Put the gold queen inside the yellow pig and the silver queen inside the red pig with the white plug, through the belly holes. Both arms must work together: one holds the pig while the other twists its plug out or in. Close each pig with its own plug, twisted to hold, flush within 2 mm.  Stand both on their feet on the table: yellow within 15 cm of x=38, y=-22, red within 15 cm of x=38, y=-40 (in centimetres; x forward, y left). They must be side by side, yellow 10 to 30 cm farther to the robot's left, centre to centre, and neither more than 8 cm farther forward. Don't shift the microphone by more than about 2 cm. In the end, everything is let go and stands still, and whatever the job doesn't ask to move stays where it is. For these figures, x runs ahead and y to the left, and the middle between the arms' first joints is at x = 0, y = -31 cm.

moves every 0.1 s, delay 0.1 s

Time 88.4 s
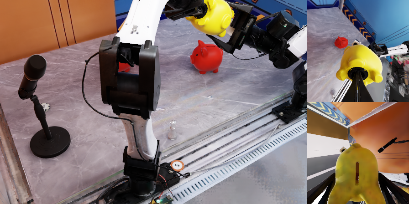C542 R544603454412453492458584465094 L533593450559560555580450468001

L502503499
L502503499
L502504499498501499514
L503504499498501499506
L502503499509511510500
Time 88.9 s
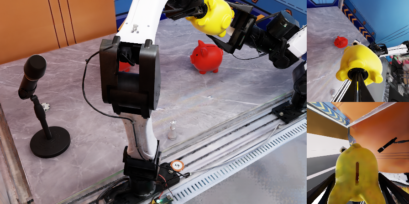C542 R544603453412453491459584465094 L533593450560560554580450467006

L502503499521522520500
L501503500530530528500
L501503500535535532500
L501503500538537534500
L501502500539538536500
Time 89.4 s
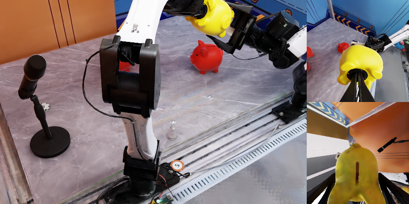C542 R544603453412453491459584465094 L534593450560560553573488432004

L501502500540539536500
L501502500540539536500
L501502499533533530500
L501502499526526524500
L501502500516517515500
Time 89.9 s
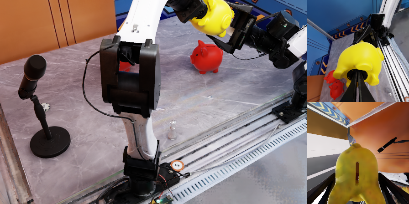C542 R544603453412453491458584465094 L534593449560560553532543416004

L501502499509510509500
L501502499504505505500
L501502499502503502500
L501502499
L501502499
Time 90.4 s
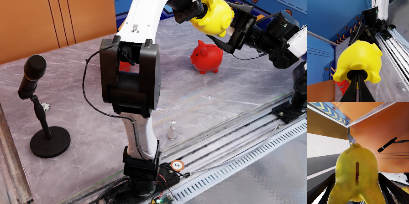C542 R544603453412453491458584465094 L534593449560560554522552418004

L501502499
L501502499
L501502499499500500505
L501502499499500500505
L497498496
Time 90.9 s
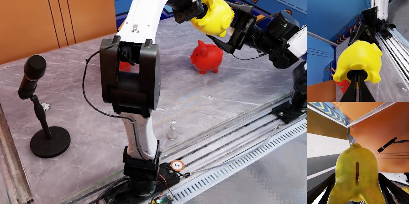C542 R544603453412453491458584465094 L534593449560560554521553418006

L494495493
L485486485
L478478477
R500500503 L475474476
R496516503505503494490 L483481479
